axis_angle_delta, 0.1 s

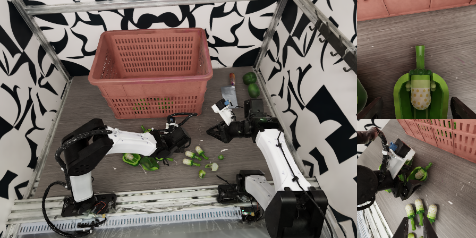R 202 -189 180, 35 73 -58, 64 -64 -42, 19. L 250 -29 34, 62 -10 -78, -18 -98 -2, 84. Camera -186 -45 841, 57 -3 -82, -7 -100 -2

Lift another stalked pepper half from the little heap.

right position: 0.0 0.0 0.0; rotation: 0.45 -0.45 0.77 0.1; gripper: 1.8
left position: 0.7 -0.6 -0.6; rotation: -0.93 -0.29 -0.23 1.4; gripper: 8.4
